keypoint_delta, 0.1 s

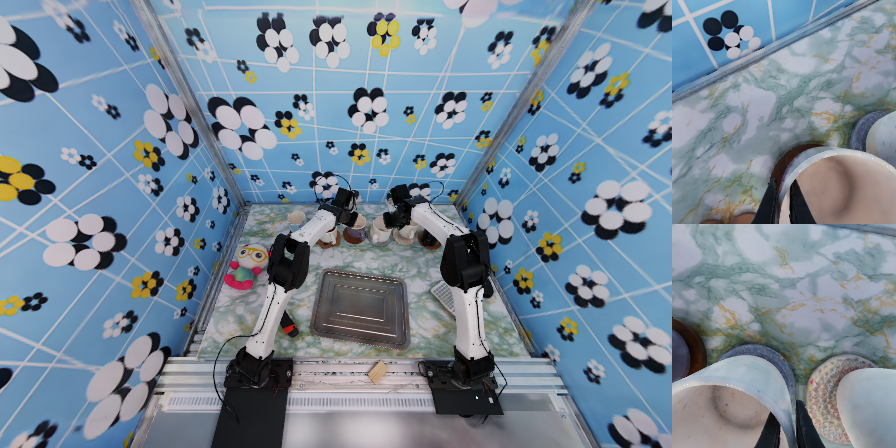R 240 713 587, -6 90 43, 99 -1 15, 10. L 61 706 620, 34 75 57, 86 0 -52, 10. Camera 798, 0 77 64, 100 1 0

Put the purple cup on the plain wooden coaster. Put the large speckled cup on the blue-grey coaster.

R501502501484500498514499503 L500503500512500492489500506
